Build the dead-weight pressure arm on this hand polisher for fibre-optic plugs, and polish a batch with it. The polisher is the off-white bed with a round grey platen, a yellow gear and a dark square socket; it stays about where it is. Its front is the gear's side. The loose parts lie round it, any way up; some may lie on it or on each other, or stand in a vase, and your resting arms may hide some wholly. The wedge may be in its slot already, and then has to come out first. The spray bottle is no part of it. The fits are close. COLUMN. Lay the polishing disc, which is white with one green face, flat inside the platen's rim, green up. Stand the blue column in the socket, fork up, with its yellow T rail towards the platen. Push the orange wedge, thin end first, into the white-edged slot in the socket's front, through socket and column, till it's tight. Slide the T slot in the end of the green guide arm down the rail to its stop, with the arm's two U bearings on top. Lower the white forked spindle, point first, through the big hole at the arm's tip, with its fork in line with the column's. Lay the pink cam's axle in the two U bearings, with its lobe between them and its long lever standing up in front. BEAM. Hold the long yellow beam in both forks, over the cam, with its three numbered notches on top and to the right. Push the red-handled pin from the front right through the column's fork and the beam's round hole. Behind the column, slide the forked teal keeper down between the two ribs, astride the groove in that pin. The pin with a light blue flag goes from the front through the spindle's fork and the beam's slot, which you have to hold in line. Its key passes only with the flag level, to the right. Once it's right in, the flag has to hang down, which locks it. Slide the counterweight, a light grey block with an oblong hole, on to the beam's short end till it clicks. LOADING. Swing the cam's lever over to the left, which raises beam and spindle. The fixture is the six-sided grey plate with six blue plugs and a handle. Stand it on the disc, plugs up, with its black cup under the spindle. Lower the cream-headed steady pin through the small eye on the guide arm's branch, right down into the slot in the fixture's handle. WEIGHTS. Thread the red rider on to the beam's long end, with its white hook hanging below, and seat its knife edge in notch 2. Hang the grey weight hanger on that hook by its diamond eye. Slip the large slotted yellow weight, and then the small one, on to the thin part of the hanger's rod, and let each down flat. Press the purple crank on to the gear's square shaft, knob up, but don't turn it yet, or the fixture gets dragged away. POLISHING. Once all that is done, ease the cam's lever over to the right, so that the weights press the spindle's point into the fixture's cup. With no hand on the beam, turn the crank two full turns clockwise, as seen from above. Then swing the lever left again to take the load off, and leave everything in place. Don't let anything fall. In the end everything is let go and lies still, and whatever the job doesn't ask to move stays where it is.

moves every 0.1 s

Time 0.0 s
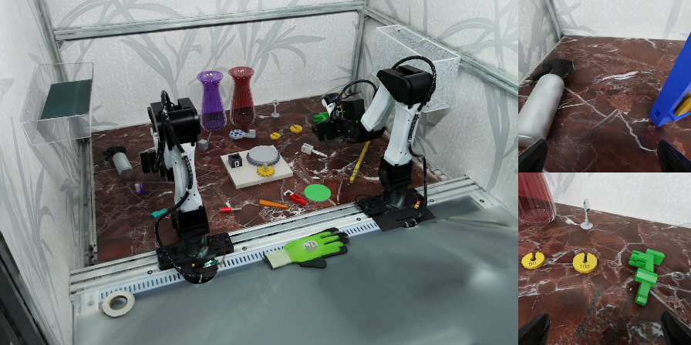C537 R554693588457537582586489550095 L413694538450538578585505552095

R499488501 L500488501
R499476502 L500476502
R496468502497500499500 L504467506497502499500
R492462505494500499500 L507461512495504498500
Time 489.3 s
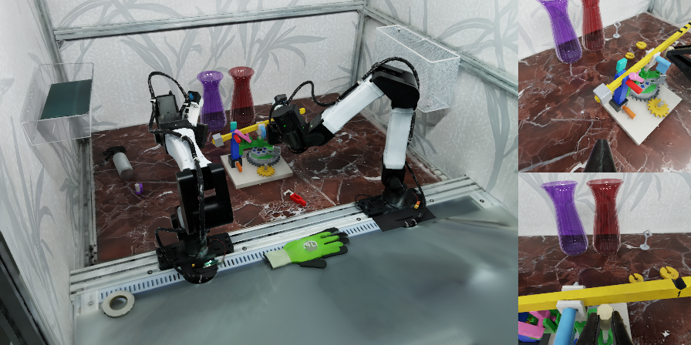C537 R507673552465526590593503536012 L456660516527546584595500469000

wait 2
R500499500
R499500500
R499501500
R498502499
R498503500
R499504500
R499505501
R499506501
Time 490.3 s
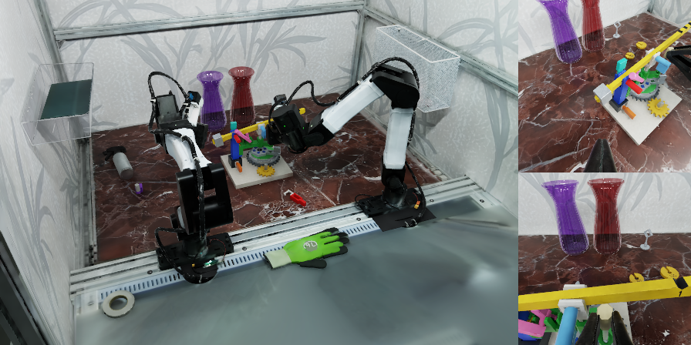C537 R506674551465526590593503536012 L456660516527546584595500469000

R499507500
R499507500
R500506500
R500505501
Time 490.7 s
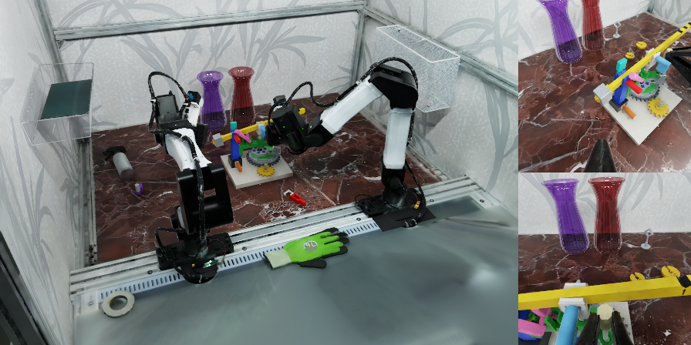C537 R506674551464526590593503536012 L456660516527546584595500469000

R501505501
R501505501
R501505501
R501505501
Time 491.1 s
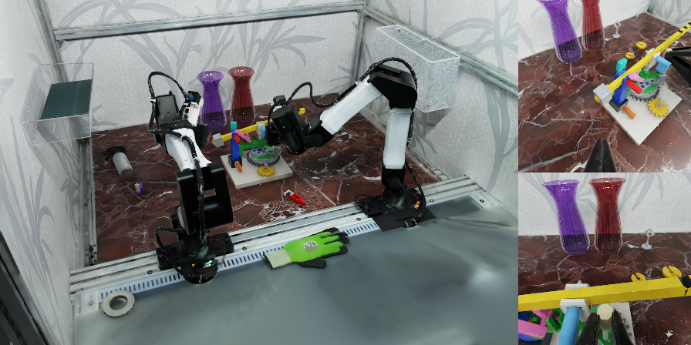C537 R506674551464526590593504536012 L456660516527546584595500469000

R502505500
R503504500
R503503500
R502502500
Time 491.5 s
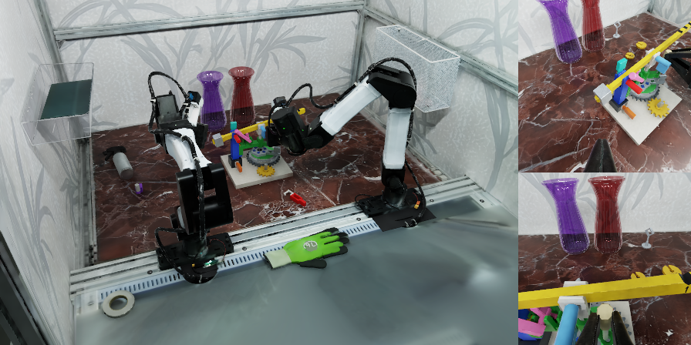C537 R506675551464526590593503536012 L456660516527546584595500469000

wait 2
R502500502
R503499503
R503500502
R502500501
hold
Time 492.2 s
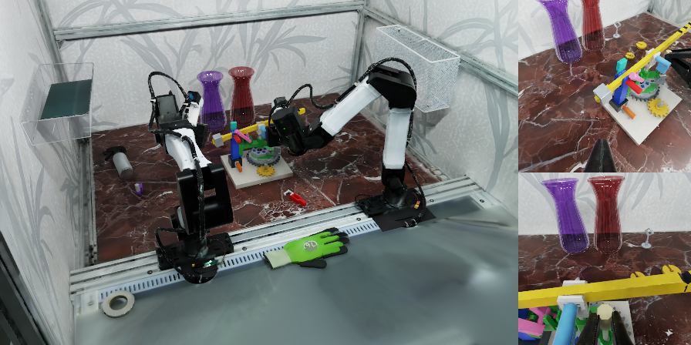C537 R506675551464526590593504536012 L456660516527546584595500469000

R501500501
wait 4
R500501500
R499503500
R499505500
R499506500
R499508500
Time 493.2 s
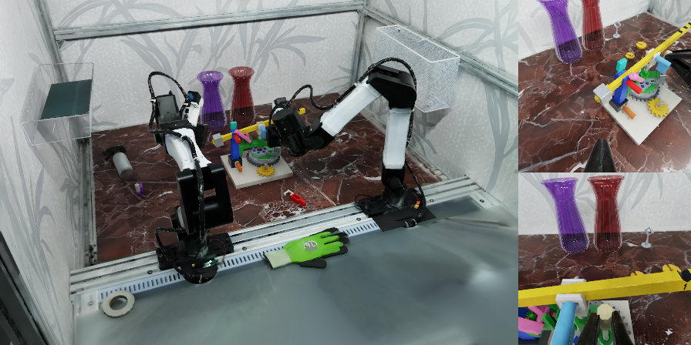C537 R506676551464526590593504536012 L456660516527546584595500469000

R499510501500501500490
R499509501
R498508500
R499504500
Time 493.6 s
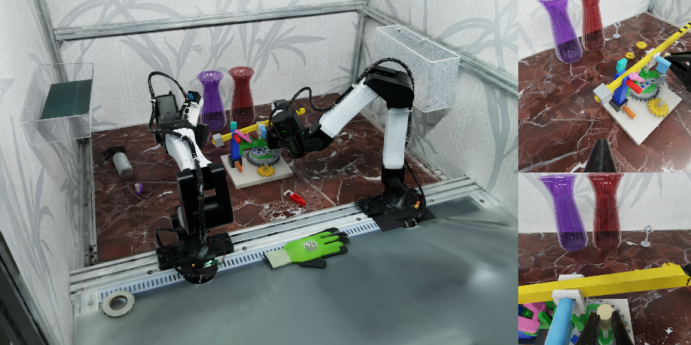C537 R506677551465526590593503536012 L456660516527546584595500469000

R499503500
R499503500
R499503500
R499502500
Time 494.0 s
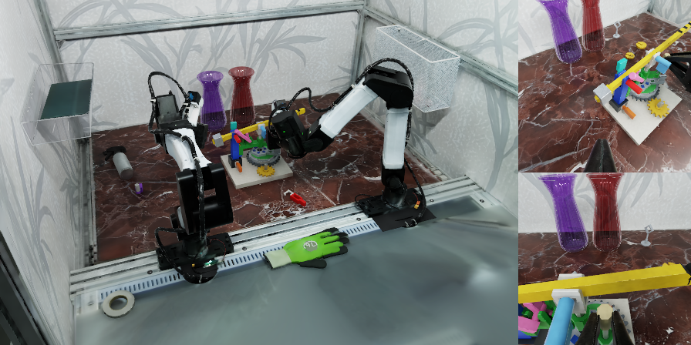C537 R506678552465526590593503536012 L456660516527546584595500469000

hold
hold
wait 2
R499503500
R499506500500500500490
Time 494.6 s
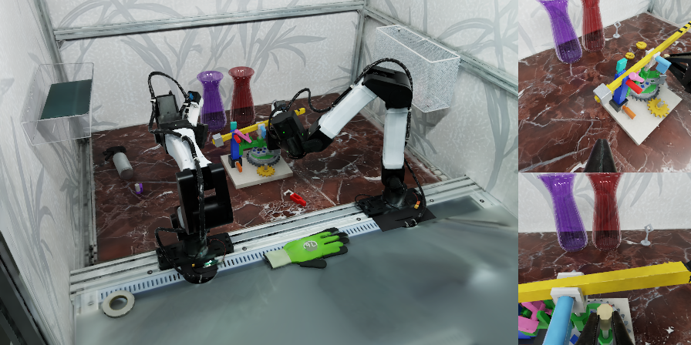C537 R506679552465526590594503535012 L456660516527546584595500469000

R499508500
R499508500
R499507499
R499508499
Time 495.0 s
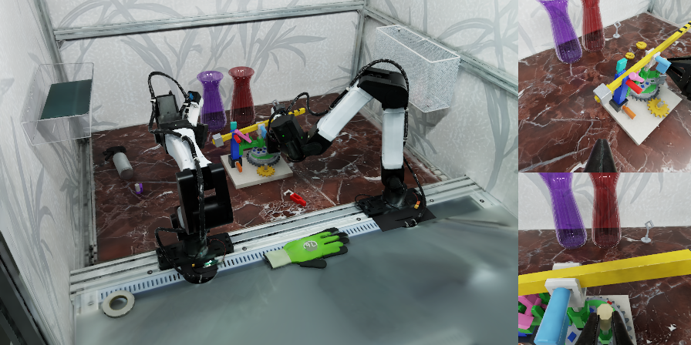C537 R506682552465526590594503535012 L456660516527546584595500469000

R499508500
R499509500
R499505500
R499505499
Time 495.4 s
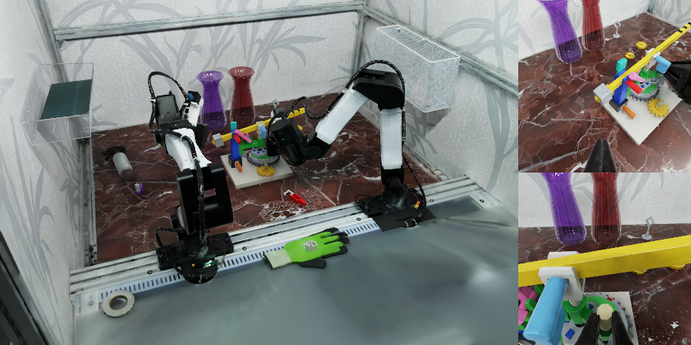C537 R506684552465526590594503535012 L456660516527546584595500469000

R500505500
R500505500
R499504500
R499503499
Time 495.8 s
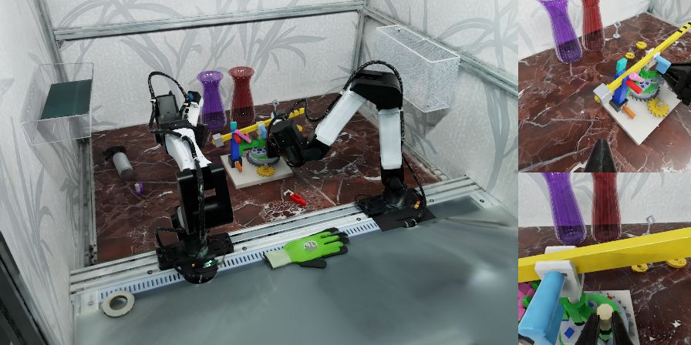C537 R506686552465526590594503535012 L456660516527546584595500469000

R499504499
R500504500
R500503500
hold
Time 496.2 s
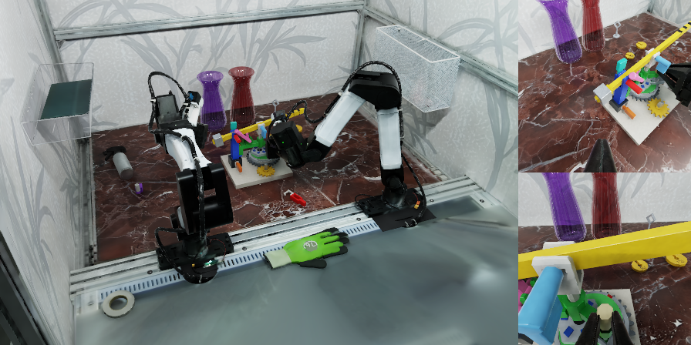C537 R506687552465526590594504535012 L456660516527546584595500469000

hold
hold
R500501500500500499514
R500501500500500499512
R500501500500500499509
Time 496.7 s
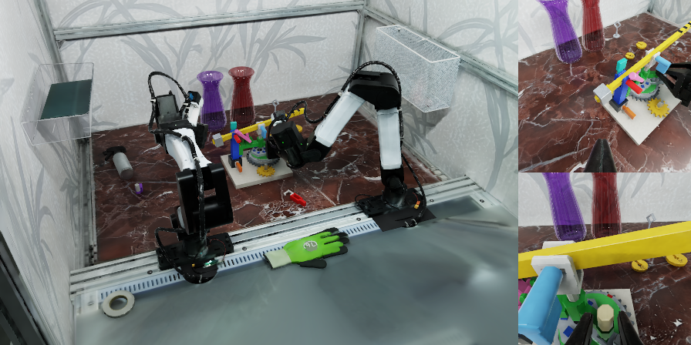C537 R506687552465526590594503535023 L456660516527546584595500469000

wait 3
R500499497
R501498494
R502497492
R503496492
R505495492
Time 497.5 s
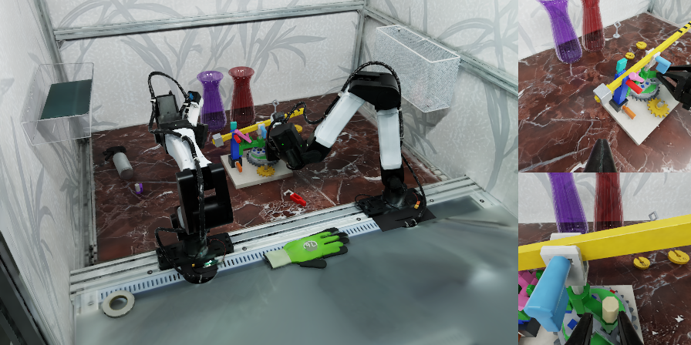C537 R506688550464527590593503536023 L456660516527546584595500469000

R507493492
R507492494
R506491497
R506491499
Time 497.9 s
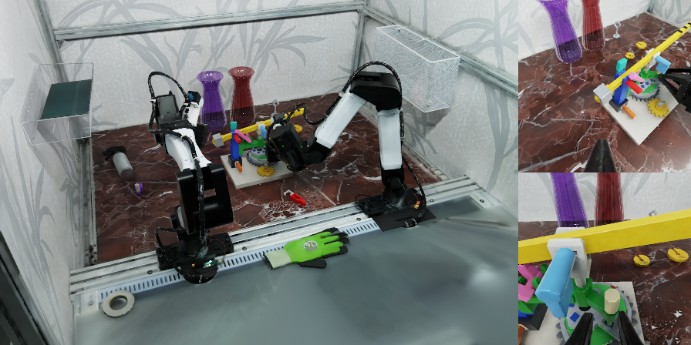C537 R506688548464527589593502536023 L456660516527546584595500469000

R506492500
R505492500
R505492499
R504493499
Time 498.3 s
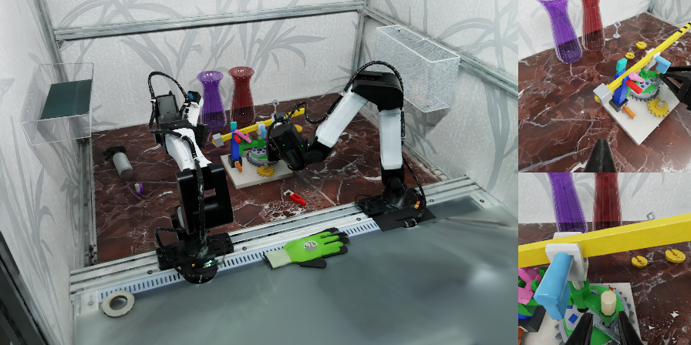C537 R507686548465526590594503535023 L456660516527546584595500469000

R503496499
hold
hold
hold
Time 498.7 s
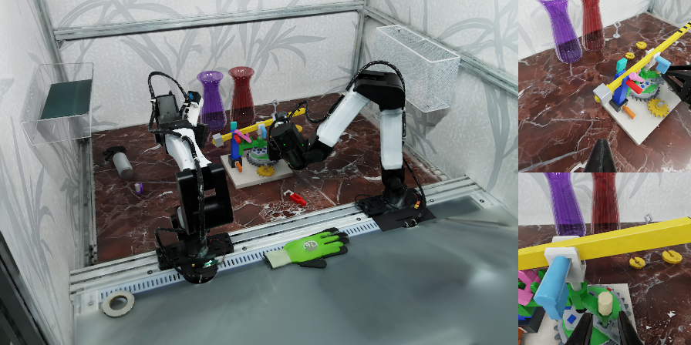C537 R508686548466526590594503535023 L456660516527546584595500469000

hold
hold
R507492498498498499500 L506502504498504502532
R515485496497497497500 L513504507495508505532
R523477503495494495500 L517505509493510507521
